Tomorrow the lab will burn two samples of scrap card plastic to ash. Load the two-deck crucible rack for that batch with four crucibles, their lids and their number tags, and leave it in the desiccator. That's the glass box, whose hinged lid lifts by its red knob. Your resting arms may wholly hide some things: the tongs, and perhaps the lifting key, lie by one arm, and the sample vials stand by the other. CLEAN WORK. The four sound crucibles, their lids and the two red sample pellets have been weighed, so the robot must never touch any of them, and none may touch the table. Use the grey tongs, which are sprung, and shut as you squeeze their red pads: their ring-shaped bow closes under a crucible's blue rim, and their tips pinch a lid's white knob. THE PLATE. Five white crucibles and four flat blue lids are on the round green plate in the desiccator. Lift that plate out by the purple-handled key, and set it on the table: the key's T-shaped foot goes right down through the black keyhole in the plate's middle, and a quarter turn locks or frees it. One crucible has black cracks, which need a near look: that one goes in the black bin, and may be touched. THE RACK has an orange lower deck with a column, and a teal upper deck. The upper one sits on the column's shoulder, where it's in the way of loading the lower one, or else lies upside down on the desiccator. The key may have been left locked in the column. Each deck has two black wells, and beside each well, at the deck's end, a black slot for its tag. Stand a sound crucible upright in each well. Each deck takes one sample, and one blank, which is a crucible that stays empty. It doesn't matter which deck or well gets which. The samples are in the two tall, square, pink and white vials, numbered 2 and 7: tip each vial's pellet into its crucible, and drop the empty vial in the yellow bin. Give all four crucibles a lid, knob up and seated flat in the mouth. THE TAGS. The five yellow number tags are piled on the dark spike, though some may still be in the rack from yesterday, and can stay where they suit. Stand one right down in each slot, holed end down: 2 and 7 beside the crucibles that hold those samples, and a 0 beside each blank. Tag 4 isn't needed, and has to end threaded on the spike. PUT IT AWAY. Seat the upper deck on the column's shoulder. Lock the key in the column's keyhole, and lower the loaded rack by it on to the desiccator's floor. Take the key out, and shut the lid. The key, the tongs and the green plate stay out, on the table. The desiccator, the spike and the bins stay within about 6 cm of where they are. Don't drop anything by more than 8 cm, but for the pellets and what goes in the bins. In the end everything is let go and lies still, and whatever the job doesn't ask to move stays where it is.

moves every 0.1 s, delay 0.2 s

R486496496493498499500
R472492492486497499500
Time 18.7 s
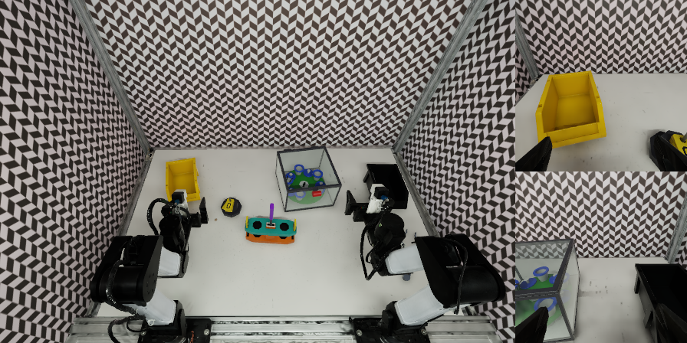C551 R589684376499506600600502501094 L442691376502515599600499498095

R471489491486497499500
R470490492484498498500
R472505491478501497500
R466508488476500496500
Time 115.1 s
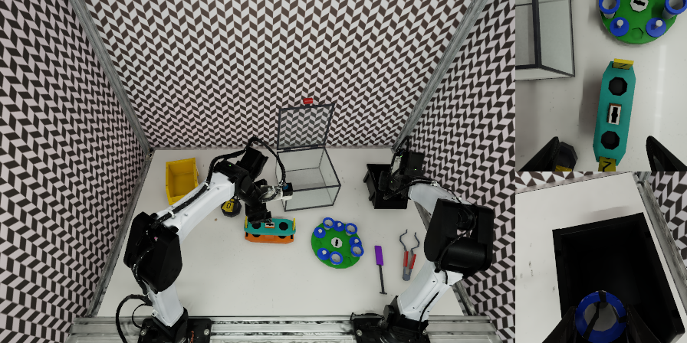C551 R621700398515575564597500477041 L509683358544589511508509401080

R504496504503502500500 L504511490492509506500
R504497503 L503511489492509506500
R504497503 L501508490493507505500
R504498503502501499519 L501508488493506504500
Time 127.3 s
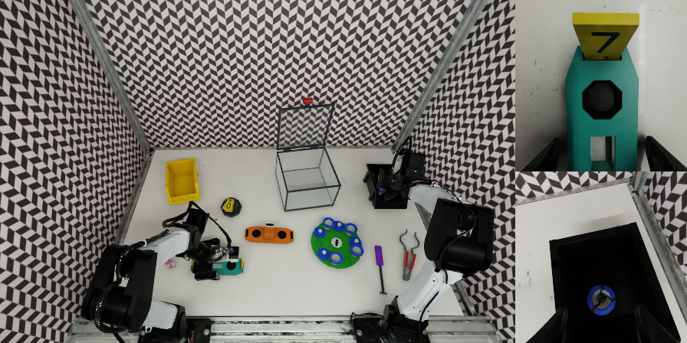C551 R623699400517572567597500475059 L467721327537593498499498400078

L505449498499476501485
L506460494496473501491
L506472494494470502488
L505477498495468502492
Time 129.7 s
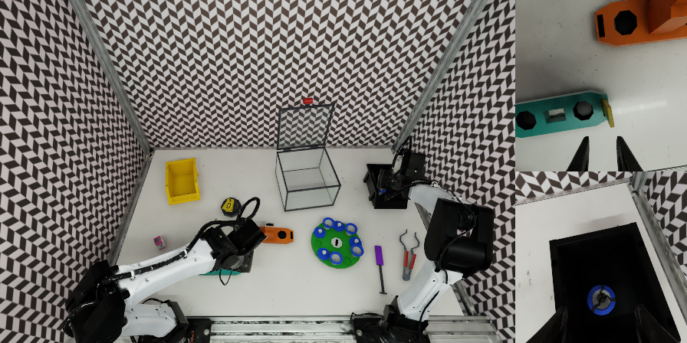C551 R623699400517572567597500475059 L485702325505595530599500484025

L500507510506489501500
L499508509505490502500
L498506508505492502500
L497503508506494502500
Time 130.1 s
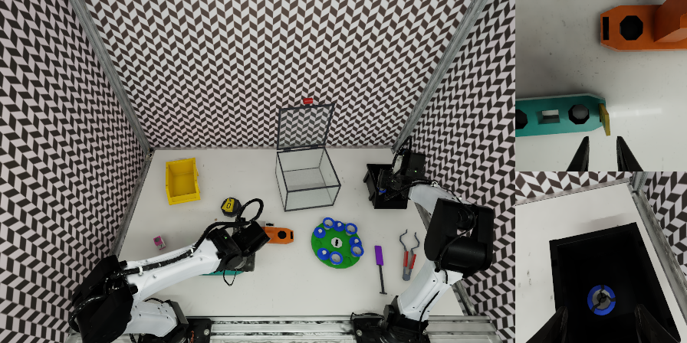C551 R623699400517572567597500475059 L487704326503595532600499493025

L497501508506495502500
L497500508506496502500
L497500508505497502500
L496500507505498503500
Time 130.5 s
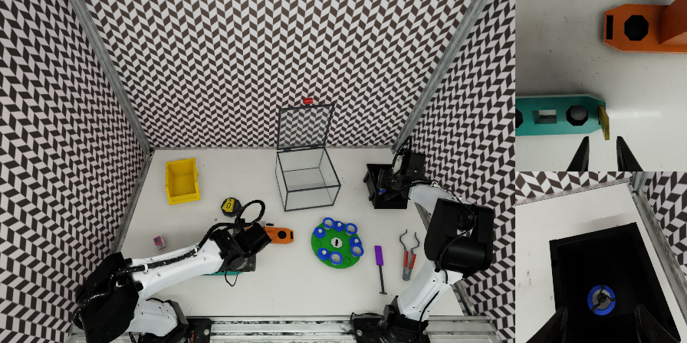C551 R623699400517572567597500475059 L487705326502595532600499497025

L497500506504498503500
L497500504503499502500
L498500503
hold
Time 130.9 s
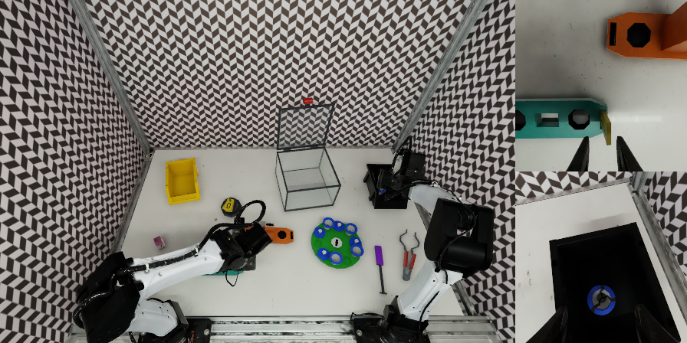C551 R623699400517572567597500475059 L486705328500594535600501498025

hold
hold
hold
L501506498
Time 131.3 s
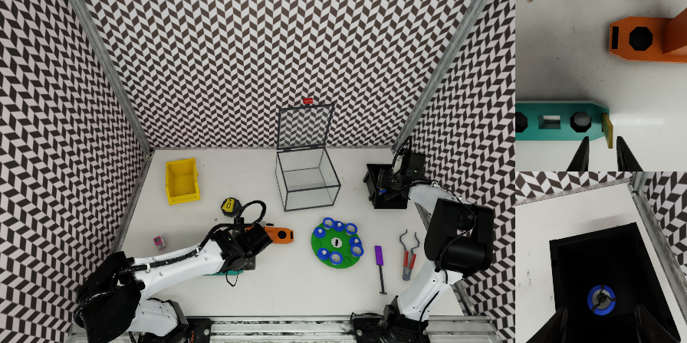C551 R623699400517572567597500475059 L486705328499593537600502499025

L501511497
L501514497500499500500
L503511498
L504509500
L503508500
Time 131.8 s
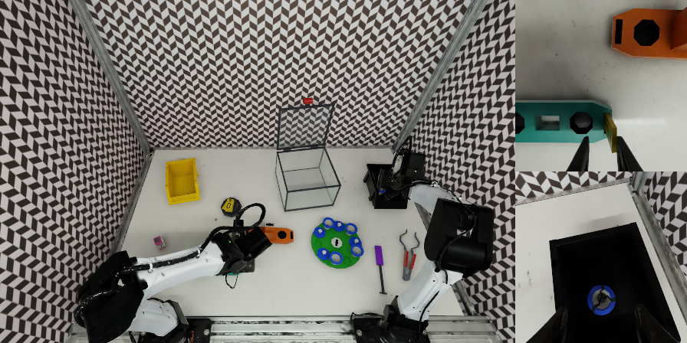C551 R623699400517572567597500475059 L485708328498593536600502499025

L502509500
L502510500
L502510500
L502507500
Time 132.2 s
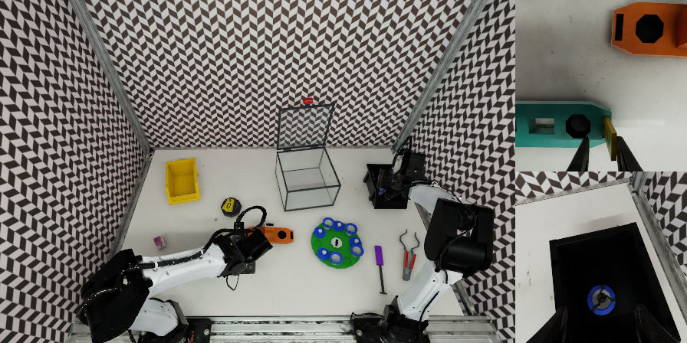C551 R623699400517572567597500475059 L486711327498593537600502500025

L502503500
L502501501
hold
hold
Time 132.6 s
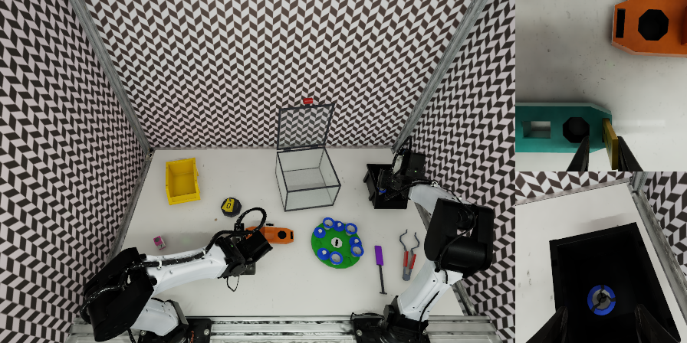C551 R623699400517572567597500475059 L486713328498593537600502500025

hold
hold
hold
hold
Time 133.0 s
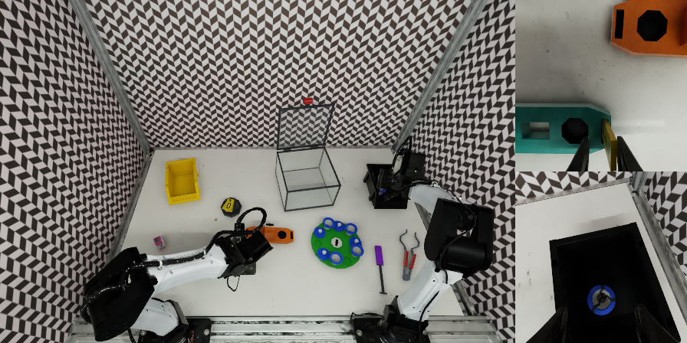C551 R623699400517572567597500475059 L486713328499593537600502500025

hold
L501499500500500500475
L501500500500500500475
L501499500500500500491
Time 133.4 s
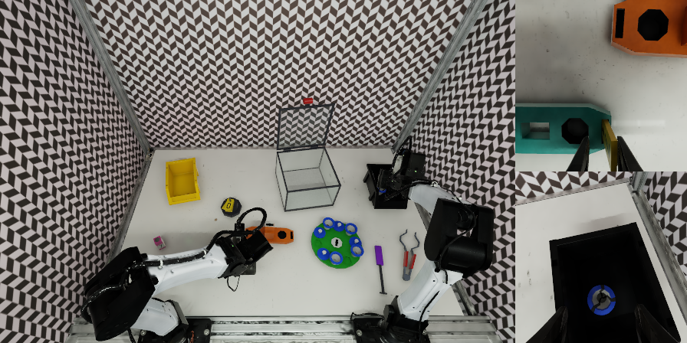C551 R623699400517572567597500475059 L486713328498593537600502500017

L499501498
L499501498
L499501498
L499490499
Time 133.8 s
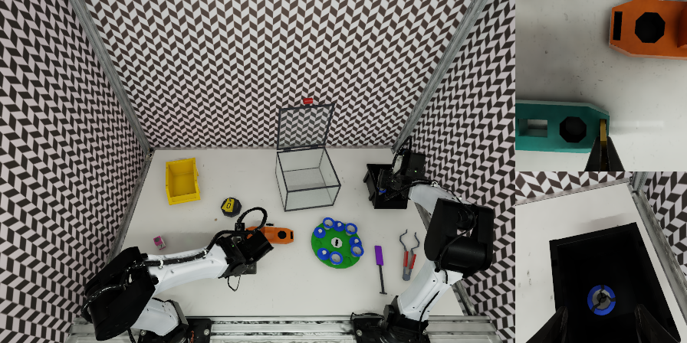C551 R623699400517572567597500475059 L487713328499593537600501500004

L499480499
L499462500
L502446502
L502432504
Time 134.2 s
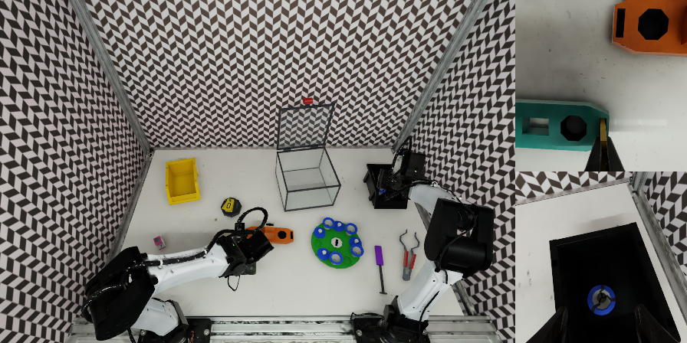C551 R623699400517572567597500475059 L486711327497593536600503500004

L499428504500501499497
L495430509
L493433513498502502497
L493455524497503503497
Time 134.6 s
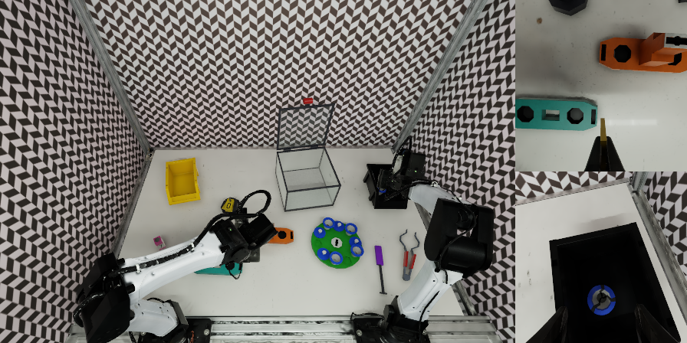C551 R623699400517572567597500475059 L490691331501592539600499500004

L496478530496505504497
L498497530495506504497
L502511529496506503497
L507517530498507499497
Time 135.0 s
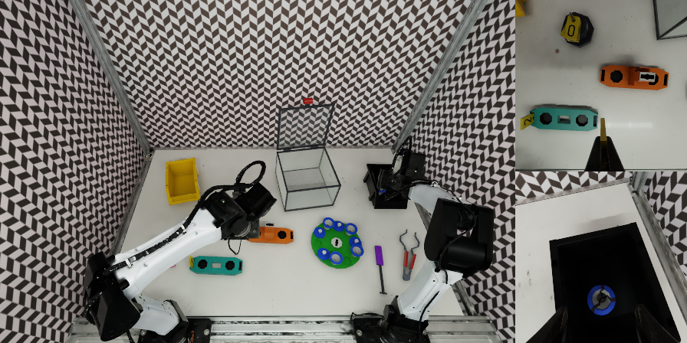C551 R623699400517572567597500475059 L489677340499592539600500501004

L510523532500506497497
L511530531501505496497
L511536527501505497497
L510537524501505497497
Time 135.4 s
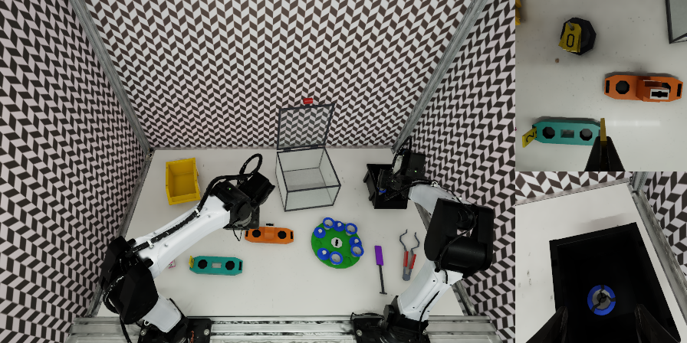C551 R623699400517572567597500475059 L489683349497594535600504498004

L510525520502504496497
L509520516503504495497
L509517513503503495497
L507518510502503496497
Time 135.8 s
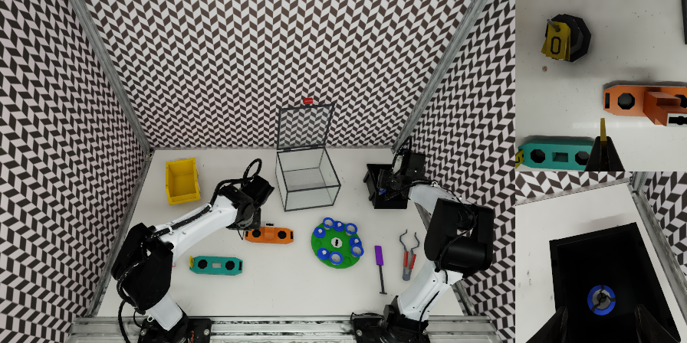C551 R623699400517572567597500475059 L490695354497594534600505496004

L506517510502502496497
L505514509502502496497
L505511508502502496497
L505510508501502497497
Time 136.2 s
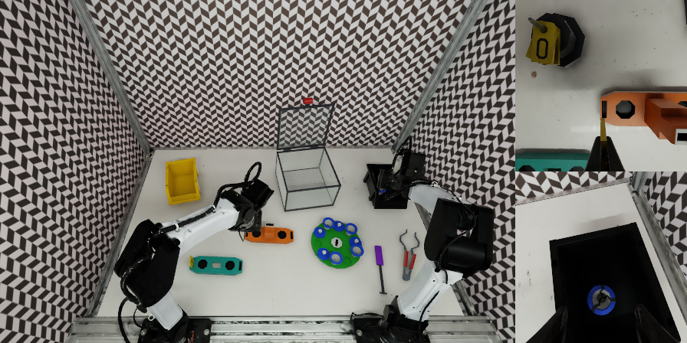C551 R623699400517572567597500475059 L490700355498594535600504495004

L504510507501501497497
L503510506
L502510505
L503507505
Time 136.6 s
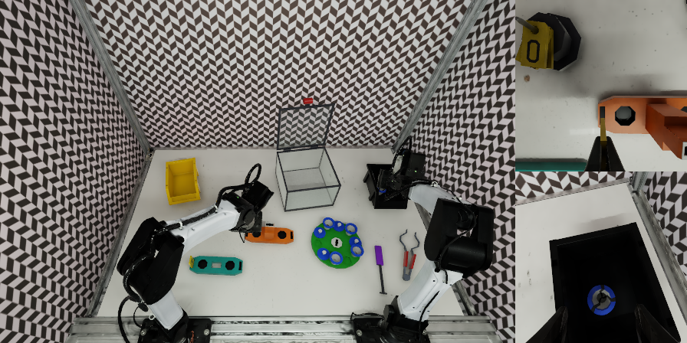C551 R623699400517572567597500475059 L491703356499593536600503494004

L503504505
L503502504
L502502504
L502502503
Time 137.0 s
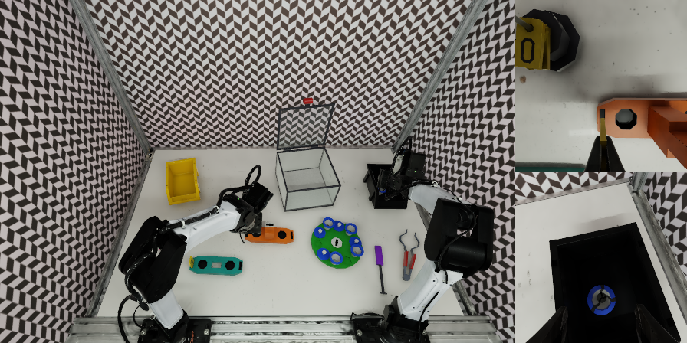C551 R623699399517572567597500475059 L491705357499593536600503494004

L501502503
L501501501
hold
hold
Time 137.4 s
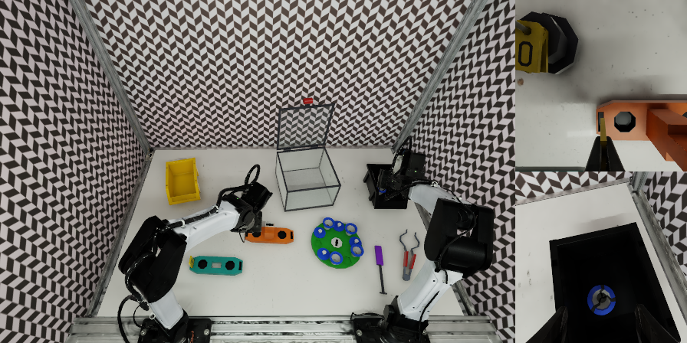C551 R623699399517572567597500475059 L491705357501593536600501494004

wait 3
L499503500
L498506499
L498507499
L498507500
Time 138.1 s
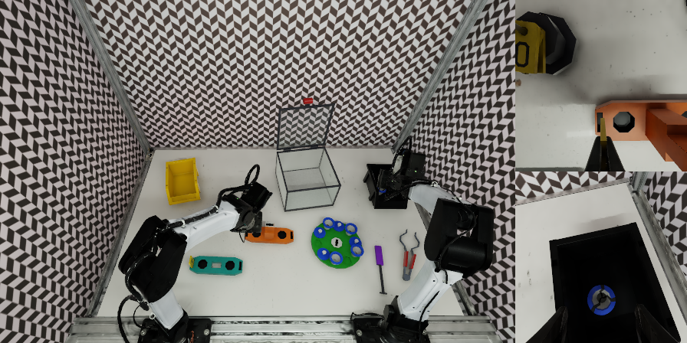C551 R623699399517572567597500475059 L492706357502593536600501493004

L498506501
L498505501
L499504501
hold
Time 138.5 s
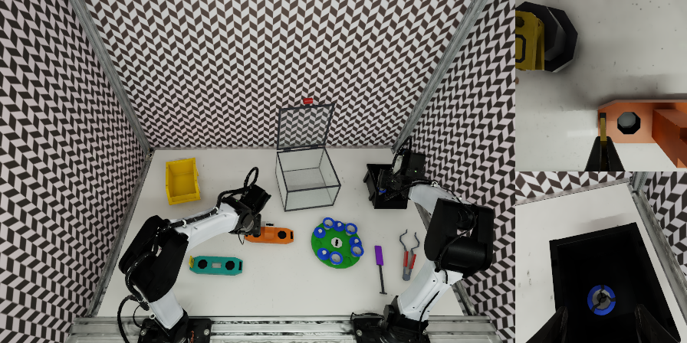C551 R623699399517572567597500475059 L490708357501593536600501494004

L502499502
hold
hold
hold
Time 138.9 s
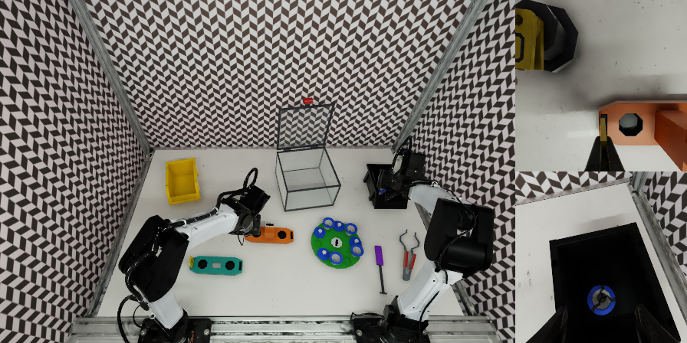C551 R623699399517572567597500475059 L490709357501593536600501494004

L500501500
L499502500
L499503500
L499504500
L499504500
L500504500
L500503499
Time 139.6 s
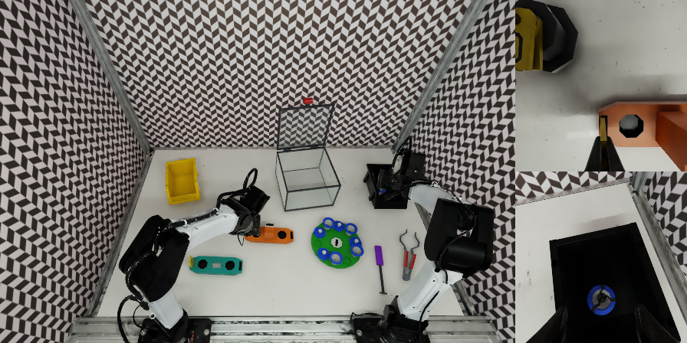C551 R623699399517572567597500475059 L490710357502593536600501494004

L500503499
L500503499
L501503499
L501503499
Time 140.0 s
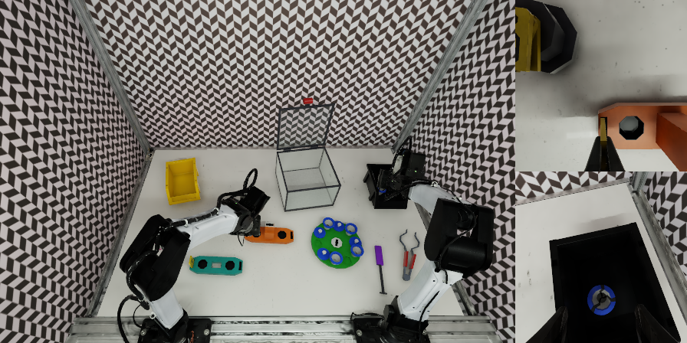C551 R623699399517572567597500475059 L490710357502593536600501494004

L501503498
L502503498
L502503498
L500504499
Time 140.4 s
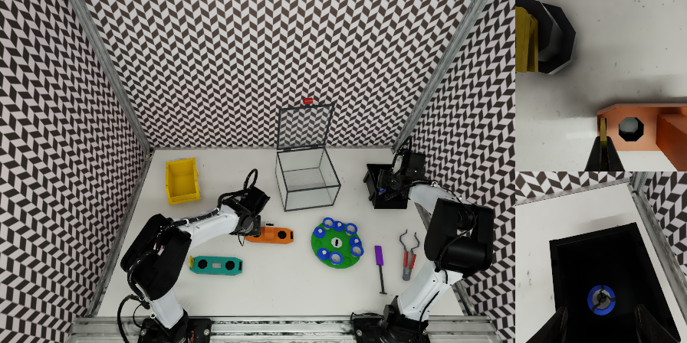C551 R623699399517572567597500475059 L491711357502593536600500494004

L499504499
L499504499
L500504498
L500504498
L500504498
L500504498
L500504498
L499502499
hold
L499498500
L499498500
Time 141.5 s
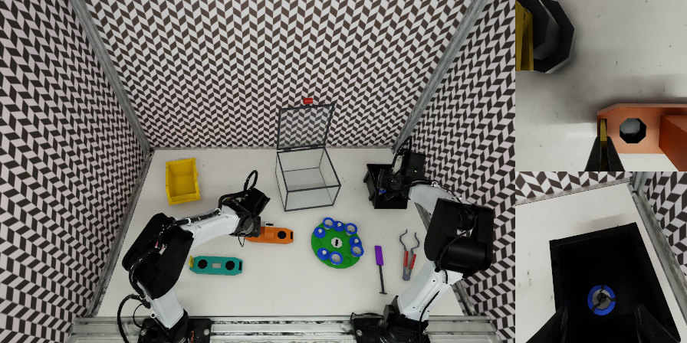C551 R623699399517572567597500475059 L491713357502593536600501494004

L499498500
L499498500
L499498500
L499498500
L499498500
L499498500
L500498500
L500498500
L500498500
L500498501
L500498501
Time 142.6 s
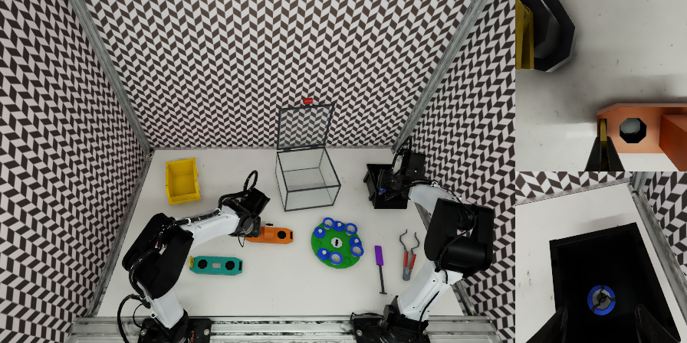C551 R623699399517572567597500475059 L490713357501594535600501494004

L500497501
L500497501
L500497501
L501497502
L501497502
L501499502
L501501502
L501501502
L501501502
L501501502
L501501502
L501501502
L501501501
hold
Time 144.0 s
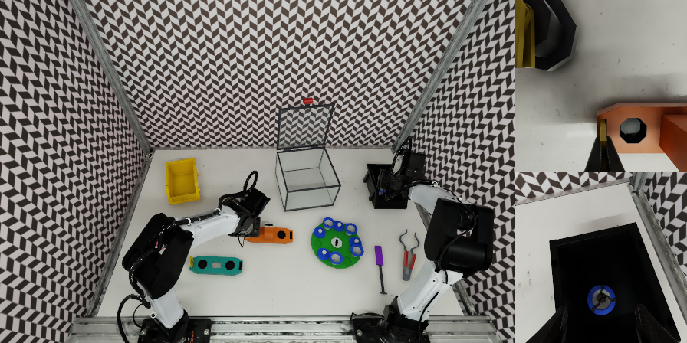C551 R623699399517572567597500475059 L490713357501594535600501494004

hold
hold
hold
hold
hold
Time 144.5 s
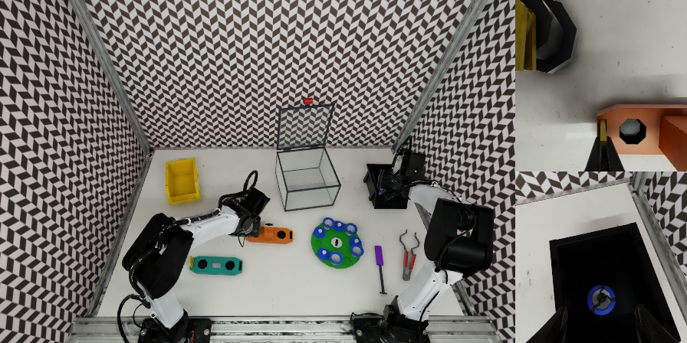C551 R623699399517572567597500475059 L490713357501593536600501494004

hold
hold
L501500499499500499517
L501500499499500499517
L501500499499500499513
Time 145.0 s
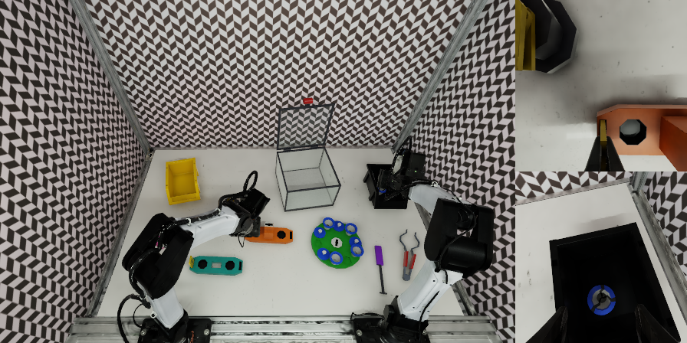C551 R623699399517572567597500475059 L490713357501593536600501494005

hold
hold
hold
L500487499
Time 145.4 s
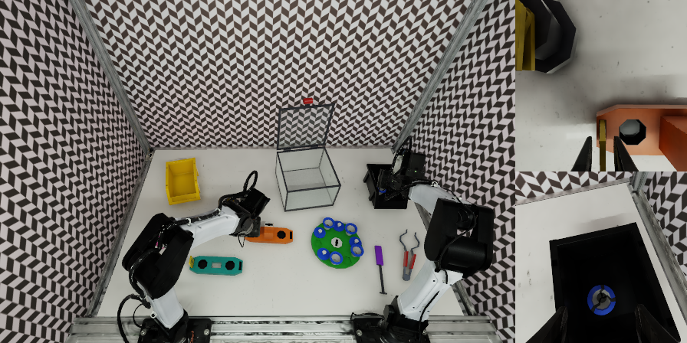C551 R623699399517572567597500475059 L490713357501593536600501494020

L500473500
L500451501502500500500
L501433504505500499500
L497426504507500499507
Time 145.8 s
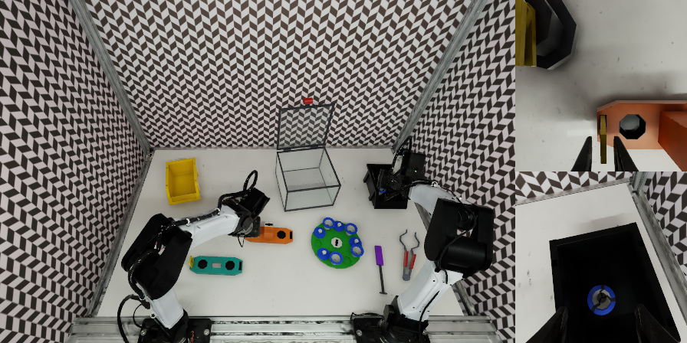C551 R623699399517572567597500475059 L490710357501594535600501494020

L492428502507500501507
L484436505510501503511
L479440510513501504507
L474457517517502504511
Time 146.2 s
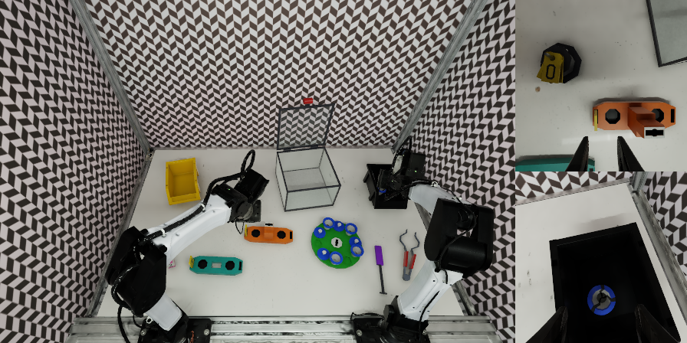C551 R623699399517572567597500475059 L492687360507590544600495494028

L472470524522502504507
L472493530525502503510
L474511532526503502507
L481521534526503501500
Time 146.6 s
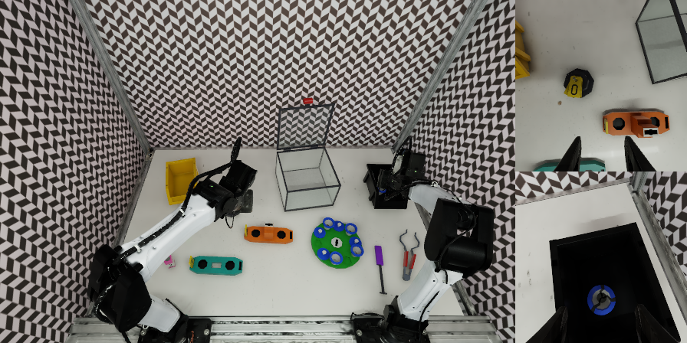C551 R623699399517572567597500475059 L485676363507582557600497492041

L488519535526504500500
L495511535527504498500
L499496531523503497500
L502494527520502497500
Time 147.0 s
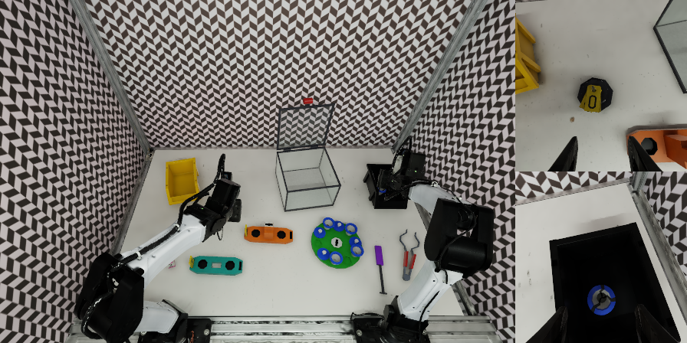C551 R623699399517572567597500475059 L476690368506573568599501490046

L504496522517502497500
L502506516513502498500
L500511513510501500500
L501507513509501499500
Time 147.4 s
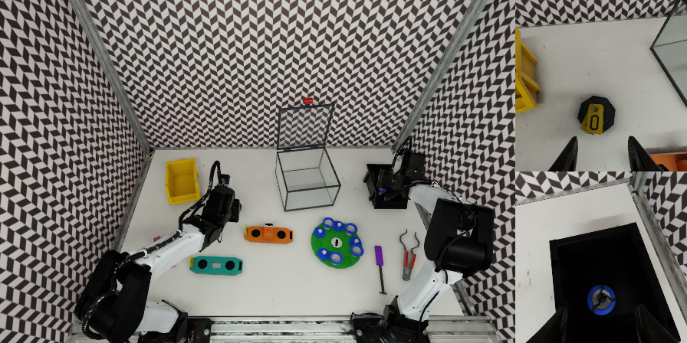C551 R623699399517572567597500475059 L476692372509561579599500488046

L502503512509501499500
L501502511508501499500
L500504510507501500500
L499505509506501500500
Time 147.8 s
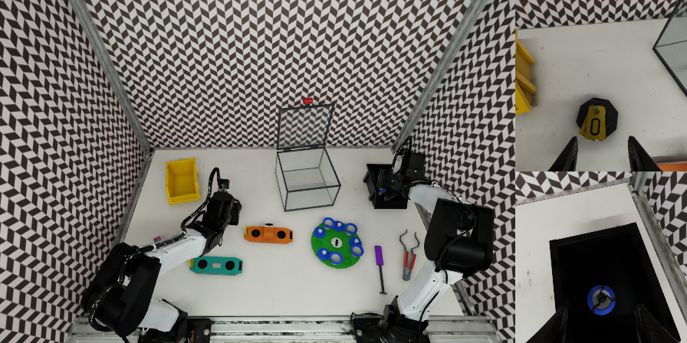C551 R623699399517572567597500475059 L476696374510557582599500488046

L500505508505501500500
L500503507504501500500
L501500506504501500500
L501499505503501500500
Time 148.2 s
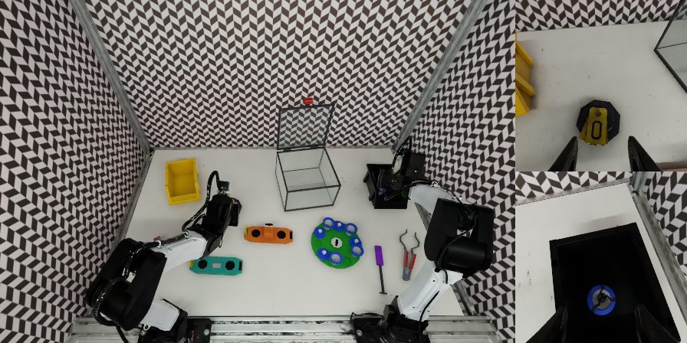C551 R623699399517572567597500475059 L475698375510554583599500488046

L500500505
L500501504
L500501504
L500501503
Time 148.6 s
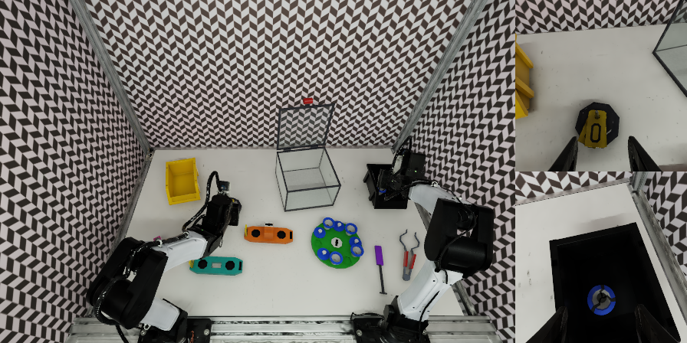C551 R623699399517572567597500475059 L475698375511553584599499487046

L500501502
hold
hold
hold
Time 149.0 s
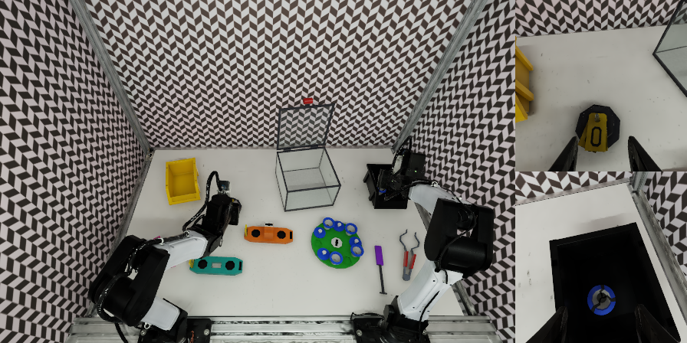C551 R623699399517572567597500475059 L475698376511552585599500487046

hold
L498509502502501500500
L497515504504503500500
L497516504503503500500
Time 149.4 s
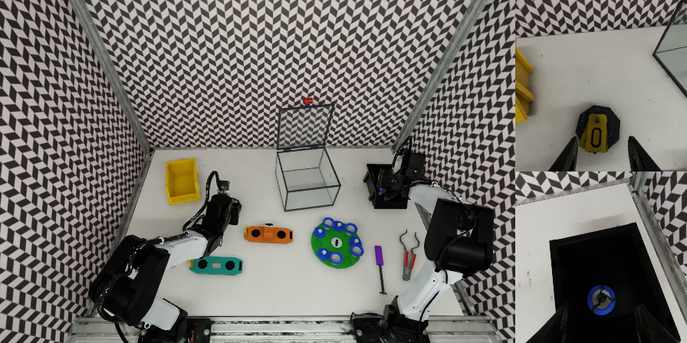C551 R623699399517572567597500475059 L475698377512551585599500486046

L499509506505504499493
L502499508507504497493
L502499508507504497500
L502501506506503498500
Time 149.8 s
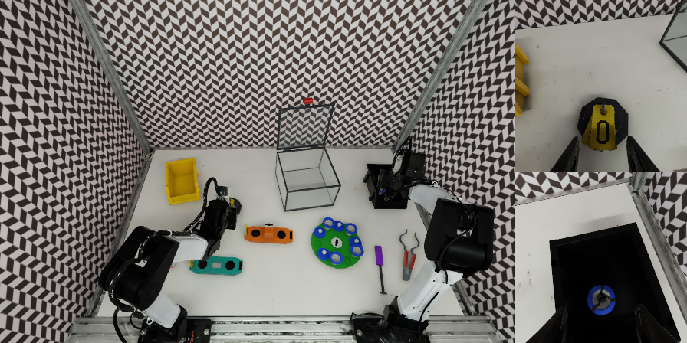C551 R623699399517572567597500475059 L473705377513551585599501484042

L503499505505503499500
L503499504504502499500
L502500504504501499500
L502504503503501499500
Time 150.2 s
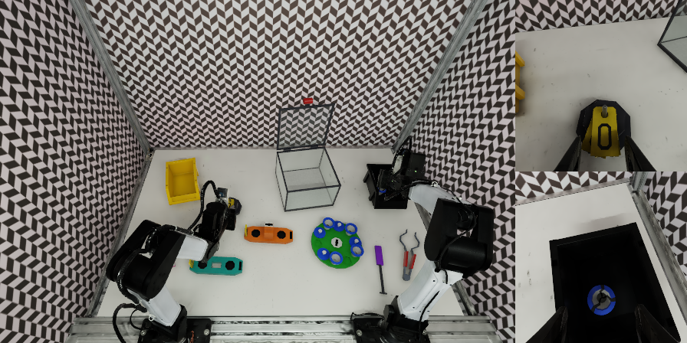C551 R623699399517572567597500475059 L473707378516548586598501482040

L501504502
L501500502
L501495502
L501496502
